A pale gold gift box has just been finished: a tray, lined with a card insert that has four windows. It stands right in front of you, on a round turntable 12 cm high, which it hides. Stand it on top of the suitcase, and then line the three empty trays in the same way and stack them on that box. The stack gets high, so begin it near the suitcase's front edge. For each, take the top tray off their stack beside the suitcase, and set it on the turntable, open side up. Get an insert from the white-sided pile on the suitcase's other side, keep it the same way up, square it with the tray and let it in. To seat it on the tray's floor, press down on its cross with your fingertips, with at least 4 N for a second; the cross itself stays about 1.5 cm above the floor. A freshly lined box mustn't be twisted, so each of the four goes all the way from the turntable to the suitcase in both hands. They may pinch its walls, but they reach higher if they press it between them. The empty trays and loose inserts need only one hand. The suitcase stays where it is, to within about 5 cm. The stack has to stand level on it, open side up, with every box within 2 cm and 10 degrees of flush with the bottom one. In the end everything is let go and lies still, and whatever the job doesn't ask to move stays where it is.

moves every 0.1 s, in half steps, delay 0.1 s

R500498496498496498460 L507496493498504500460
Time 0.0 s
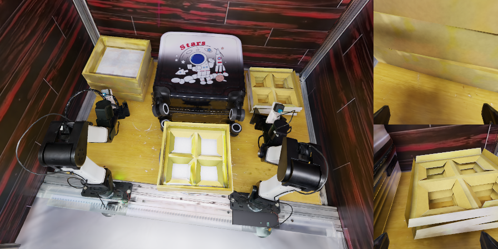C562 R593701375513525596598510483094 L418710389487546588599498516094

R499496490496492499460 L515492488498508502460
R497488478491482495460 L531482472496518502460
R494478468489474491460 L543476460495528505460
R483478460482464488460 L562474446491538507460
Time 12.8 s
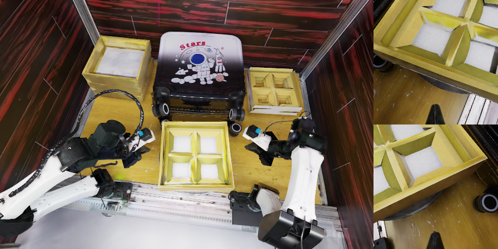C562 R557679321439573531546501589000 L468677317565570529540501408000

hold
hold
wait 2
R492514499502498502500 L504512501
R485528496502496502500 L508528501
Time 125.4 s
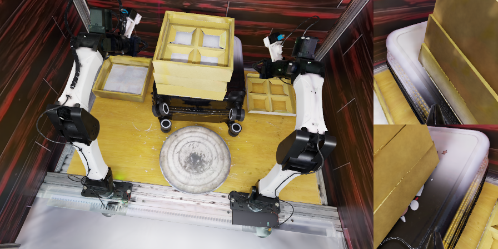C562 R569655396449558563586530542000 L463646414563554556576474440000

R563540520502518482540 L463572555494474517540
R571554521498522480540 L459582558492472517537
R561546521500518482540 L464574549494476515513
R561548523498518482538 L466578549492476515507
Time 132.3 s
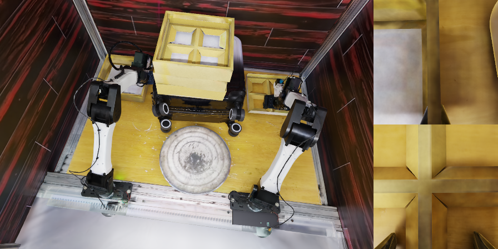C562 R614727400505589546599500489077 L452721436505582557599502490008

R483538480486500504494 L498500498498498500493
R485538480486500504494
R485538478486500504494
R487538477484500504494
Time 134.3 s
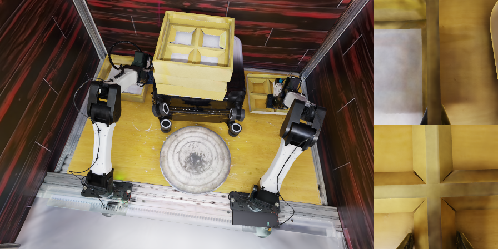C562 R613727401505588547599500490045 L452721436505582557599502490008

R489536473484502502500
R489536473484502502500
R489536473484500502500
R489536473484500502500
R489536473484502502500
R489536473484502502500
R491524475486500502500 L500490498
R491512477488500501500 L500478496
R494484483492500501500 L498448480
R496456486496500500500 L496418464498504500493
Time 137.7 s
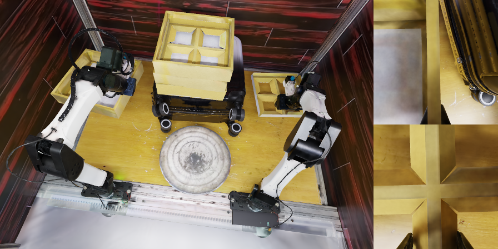C562 R613704384499590543600502496046 L447667379513584553596502473008

R492420487516490500500 L503444425513520504493
R494418483516490500500 L503444415511522505493
R495420489518492500500 L501450429513520504493
R493418489518492500500 L503454427511520505493
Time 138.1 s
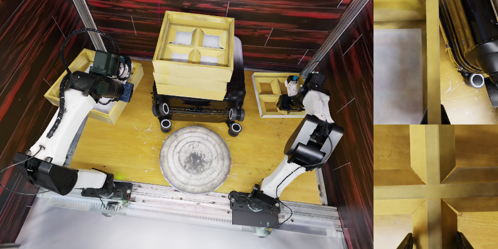C562 R613700381498590543600503498046 L447660368516583553595503468008

R492418487518490500500 L506460423511522505493
R492416483518490500500 L511458412511524505493
R493420489518490498500 L505460429512520502493
R491418489520490498500 L505466427510520503493
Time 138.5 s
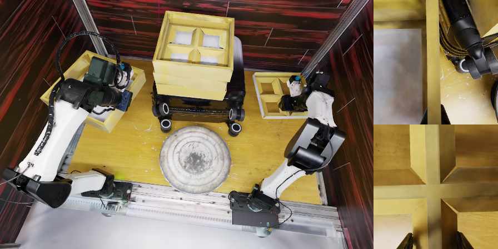C562 R613696378496590543600504500046 L450656356521583552591502459008

R488418487520490498500 L509472424510520503493
R490414483520490499500 L515470413508524503493
R492420487520492498500 L507472431510518503493
R490422485518492500500 L502476433510516503493
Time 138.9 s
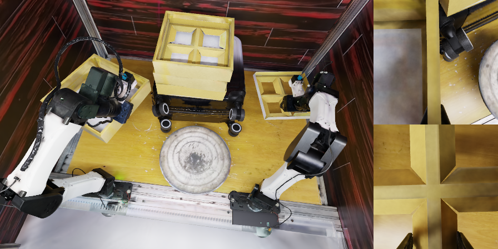C562 R613692375495590544600504502046 L454654343527584548586502449008

R488422483518490498500 L503476431510518503493
R487418479518490500500 L510474420512522500493
R488420485520490498500 L502474437512516499493
R486418486520490498500 L500476439512516499493
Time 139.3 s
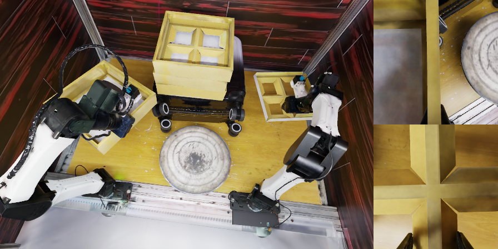C562 R612689372494590544600505504046 L458653330532585543578502438008

R484418484520490498500 L502478439512516499493
R485416480520490498500 L511478426512522497493
R488420487520490498500 L502478451513514494493
R486418486522490497500 L501480458511512493493
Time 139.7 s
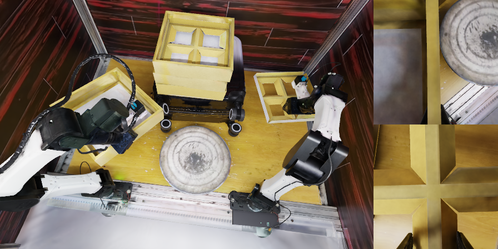C562 R611685368492589544600506506046 L462653317537585537568502427008

R482418484522488497500 L504482455511514493493
R481414480522488497500 L515484440511524493493
R479412476522488495500 L523486439511524491493
R477414475520488496500 L526488448511522489493
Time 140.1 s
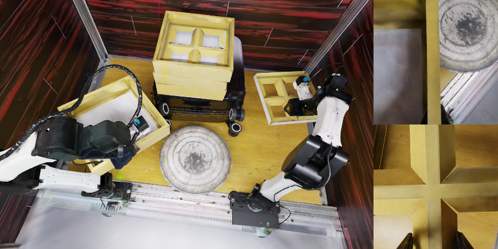C562 R610682365490589545599506509046 L465653306543585531557501418008

R475416475520486496500 L532490452511520489493
R474418473522486495500 L545496456511522491493
R472420473522486497500 L555500459511524491493
R472422471520486498500 L565502460511528489493
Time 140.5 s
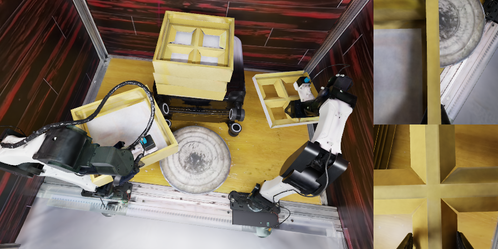C562 R607677360489588546599505513046 L470654295546585524544502410008

R468428472518486498500 L574508462510532487493
R466430472518486496500 L580510464510534485493
R466428470520486496500 L584514463508538485493
R473434479520488496500 L563502470506534483493
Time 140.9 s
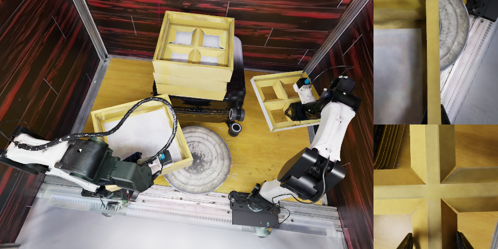C562 R604673356487588546598505517046 L481660289547586521532505406007

R471440477518488496500 L563510476504534483493
R469444476518488496500 L568520479502536484493
R466442472518486496500 L578534480502540486493
R469446476518488498500 L566520484502534486493
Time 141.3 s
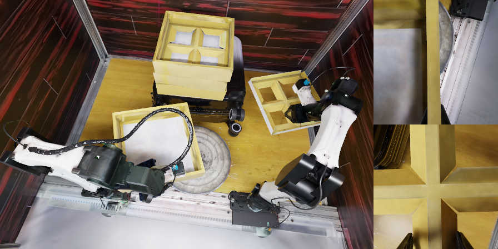C562 R602670353487588546598504521046 L489667286549586514520505402007

R467452476516488498500 L567520488500536484493
R466456474514488498500 L567524492499536480493
R462456469514486498500 L572540497500538482493
R464458472514488498500 L562528494500534484493
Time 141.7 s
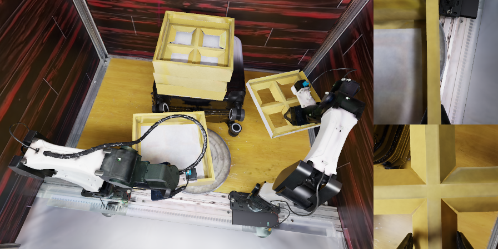C562 R600668349486588546597503524046 L496676286549587506508502400008

R462460471514488498500 L562520492499532480493
R462462472514488498500 L556514495499530478493
R460464473514486498500 L550518498501528478493
R463462474514486498500 L546516500501526480493
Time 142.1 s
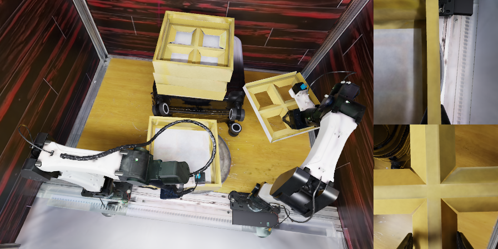C562 R597667345486588546596502527046 L502684286549587499499500400008

R463464476514486498500 L540508499503522479493
R463466476514486500500 L534498498503518479493
R463466478514488500500 L526496497503514479493
R463466480514488500500 L520498498502512484493
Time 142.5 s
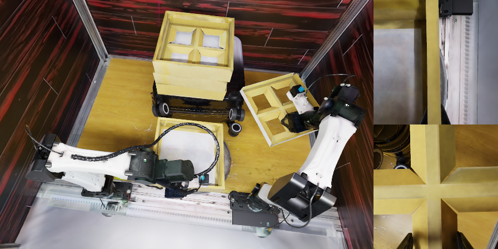C562 R594666342484588545595501530046 L505688286551586497494500400008

R466466482514488498500 L518500500502512486493
R466468482514488498500 L514502500502510488493
R466468482514488500500 L510506499502510488493
R466470484514490500500 L506506497503510490493
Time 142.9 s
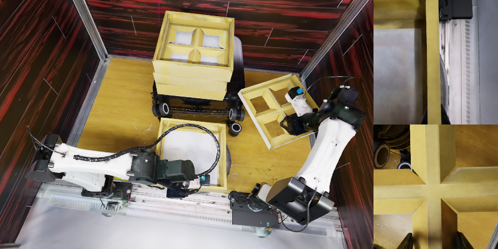C562 R593665340484588545595501532046 L507689286554584496493500400008

R470470490514490500500 L504502498501508492493
R475472493514492500500 L500498498501508494493
R477472495514492500500 L500496498501508494493
R477472497514492500500 L500496498501508494493
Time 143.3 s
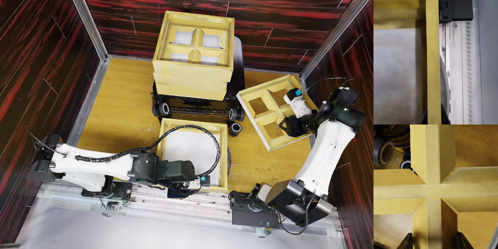C562 R592665339484588545594501533046 L507690286555584497492501400007

R477470497514492500500 L500496498501508494493
R480474499512494500500 L498496496500508496493
R486482500510496501500 L498494496500506496493
R494490503506498501500 L498494496
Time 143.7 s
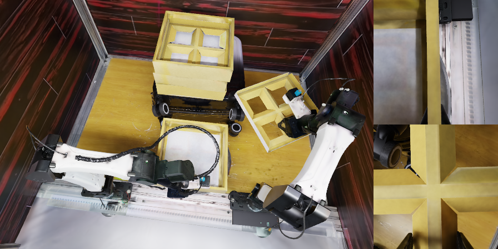C562 R589662338482586549593499536046 L507691286555583496490501400007

R500494502 L500494496
R502498504 L502494498
R504498501 L502494500
R504498501 L502494502
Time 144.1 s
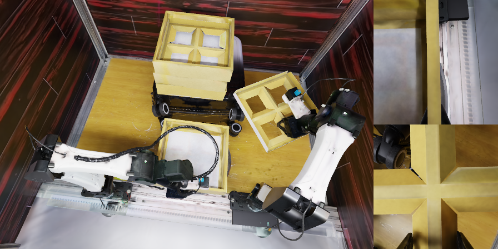C562 R588662339481585550593499537046 L507690285556583494488501401008

R504498501 L502494502
R504498501 L502496502
L502496502
L502496504
L502496504
L502496502
L502496502
L502496502
L502496504
L502498502
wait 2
L502498502
L502498502500498500525
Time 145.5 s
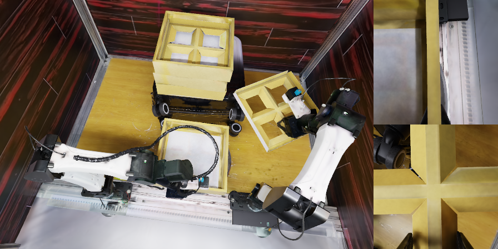C562 R589661339481585550593499537046 L507690285556583494488501401008

L502498502500500500525
L502498500500500500519
hold
hold
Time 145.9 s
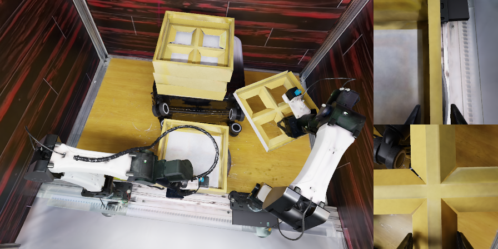C562 R589661339481585550593499537046 L507690286556583494489501401031

hold
R491500491500496498500 L502484500
R479500480500492496500 L502470500
R457500461499486494500 L493450505500498500500
R436502442499480494500 L483442510
R434508438495480495500 L473450511
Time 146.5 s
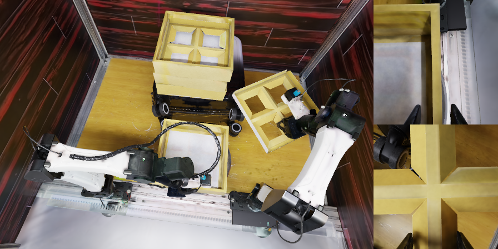C562 R585660336481584552591495541046 L508682286559580494489501401031

R431516434493476495500 L459462525499494506500
R431522436491476495500 L444476537499492506500
R429526432489474493500 L437484544499490506500
R431526432489472493500 L431492547499492504500
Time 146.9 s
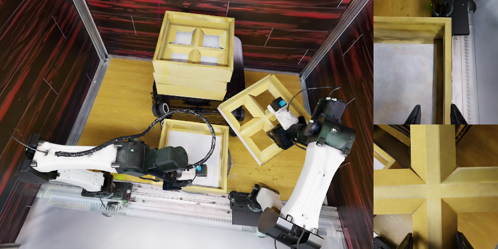C562 R573659328477584550583491554046 L503673292562579499496502400031

R437528433489474493500 L427504547497492504500
R442532437489476493500 L421516548497494504500
R448532442487478494500 L419528546495494507469
R455532447487480494500 L423532542495494505469
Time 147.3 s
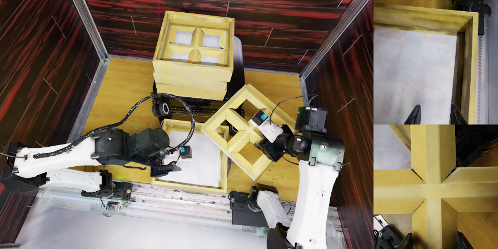C562 R561661319470585545570487570046 L493669303565576506507503400012

R462532452487482494500 L424534540495496505488
R465534464487482494500 L426536536494496503500
R466532474487482494500 L428536533494496501500
R467528482491484493500 L429536531494496501500
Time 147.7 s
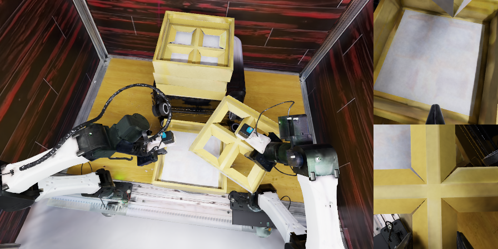C562 R553664312465587536556489582046 L481670314566574515518503402000

R457526493493480491500 L431540529494496499500
R448528506495478491500 L435544526494496499500
R454526516495482491500 L447544515492502499500
R447526525497484490500 L464536503492506499500
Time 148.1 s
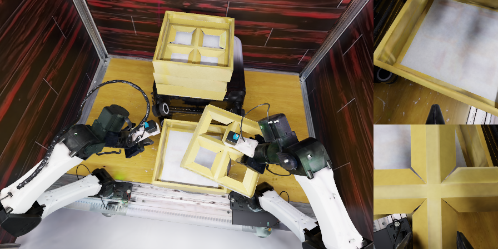C562 R545666310462589526540490591046 L468673324565572525531505405000

R439524528501480490500 L479530493492510497500
R441520526503480492500 L486530488492510497500
R447516527505484493500 L494528485490510497500
R453510524507488495500 L501522480490512499500
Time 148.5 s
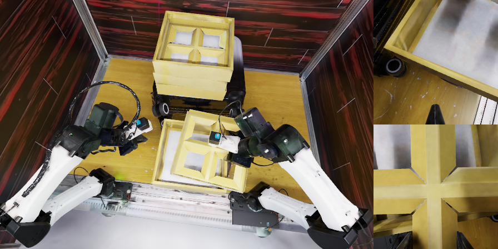C562 R535671314465592517527492596046 L465674326566570526532505405000

R458504519510488497500 L505520479490512499500
R464502519508490497500 L503522479490510499500
R472502518508494497500 L504522481488508500500
R477500513506494497500 L504522481488506500500
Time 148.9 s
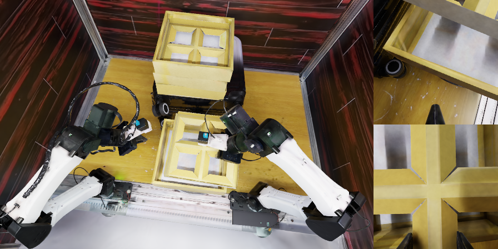C562 R529672316465592516520491598046 L465675325567570524530505405000

R481500510506494497500 L502516486490506501500
R483498508506494497500 L501512492494504501500
R483500508506494497500 L501506496
R483502506506494497500 L500504498
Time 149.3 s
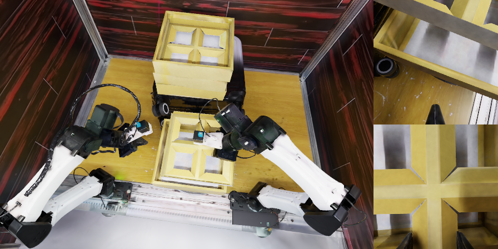C562 R526673317466593515517490598046 L465677323567571520527501404000

R485502508506494497500
R491500505506496497500
R495498505506498499500
R496496502506498499500
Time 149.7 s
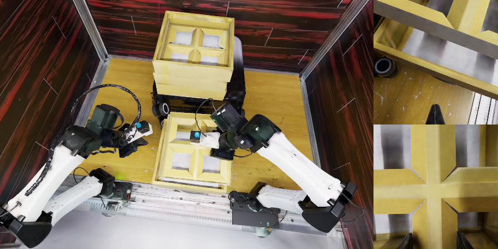C562 R524673318466593515515490598046 L465677323568571520527501404000

R498496502506498499500
R498498502506498497500
R500498502506498497500
hold
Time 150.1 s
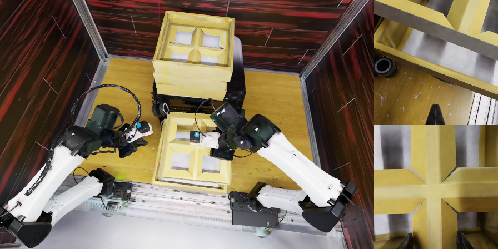C562 R524673318466593515514489598046 L465677323568571520527501404000

hold
hold
hold
hold
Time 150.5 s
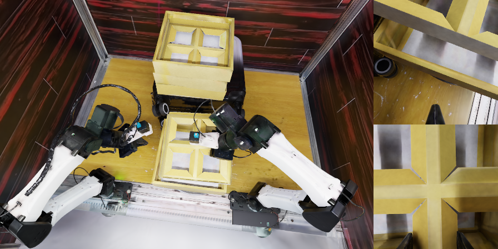C562 R524673318467593517514487598046 L465677323568571520527501404000

hold
R496502499500500502500
R494508497
R494520497500502504500
R496534497
R499548494
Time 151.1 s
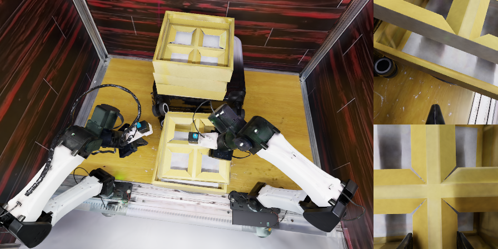C562 R523674318465592518512486598046 L465677323568571520527501404000

R498550496
R491542493
R485530490498506502500
R482524486500506502500
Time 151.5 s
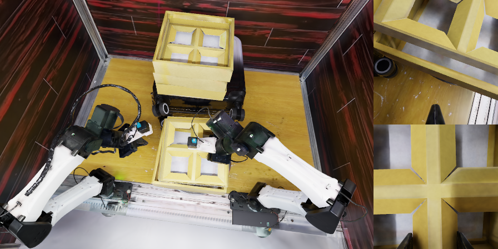C562 R521680317465592517511486598046 L465677323568571520527501404000

R482524486498506502500
R491534489496508500500
R497544494496508500500
R502548498493508505500
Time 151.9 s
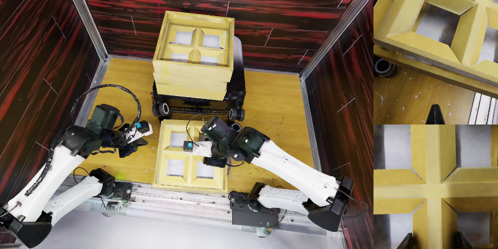C562 R519683315465592518512486598046 L465677323568571520527501404000

R504544498489506511500
R502534500484504518500
R500530498479504525500
R498530498482500520500
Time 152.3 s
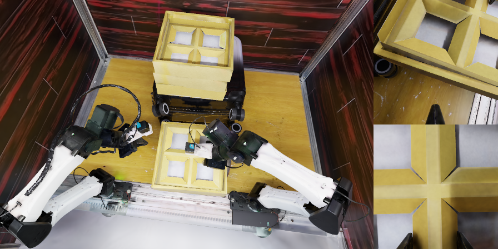C562 R520689316460591515516491598046 L465677323568571520527501404000

R497530494486498516500
R495526493490496513500
R497524494491496511500
R501524494493498509500
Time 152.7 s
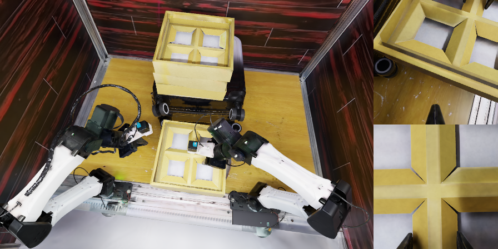C562 R520693316455589511516496599046 L465677323567571520527501404000

R501524496493498507500
R503524496495498505500
R503518496494500503500
R503514494494500503500
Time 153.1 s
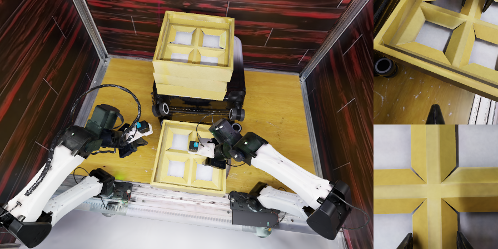C562 R520695316453588510515497599046 L465677323567571520527501404000

R503512494494500503500
R503512492494500501500
R505514491494500501500
R505514491492500501500
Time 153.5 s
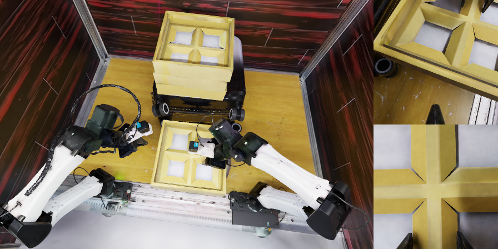C562 R519695316453588510515497599045 L465677323567571520527501404000

R505512493494500501500
R501504496
R500502496
hold
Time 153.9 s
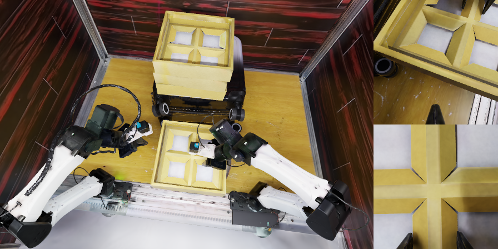C562 R520696315453588508515499599045 L465677323567571520527501404000

hold
hold
hold
R500500500500500500514
R500500500500500500512
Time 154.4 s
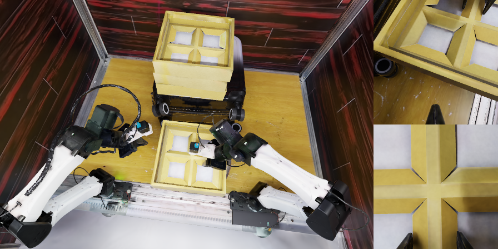C562 R520696315453588508515499599050 L465677323567571520527501404000

R500500500500500500507
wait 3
R496486500
R492472501
R480460502500500500460
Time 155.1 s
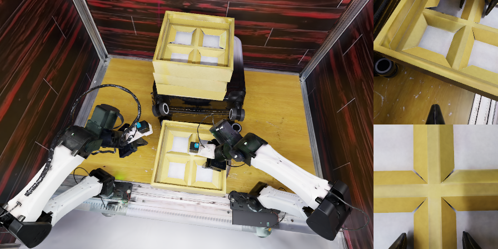C562 R520696315453588508515499599058 L465677323567571520527501404000

R468452506500502500460
R460468505498502498463
R460488505497504494483
R463500507497506494495
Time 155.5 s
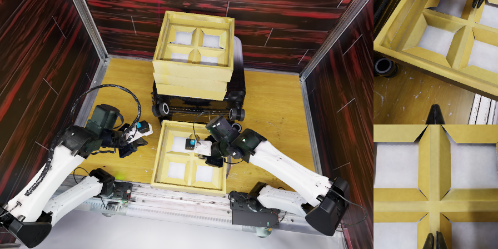C562 R514690316451587507512499599000 L465677323567571520527501404000

R461498513500508496500
R464500517502508498500
R468504518504508500500
R480516515504508500500
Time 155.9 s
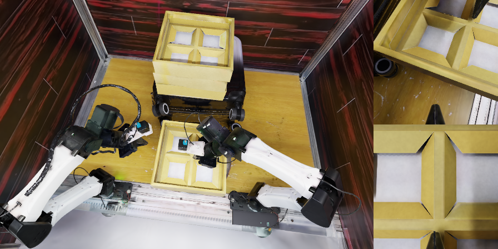C562 R510692316453588505513501599000 L465677323567571520527501404000

R489526511504506498500
R505536505499506492500
R514538498496506486500
R520540496494506483500
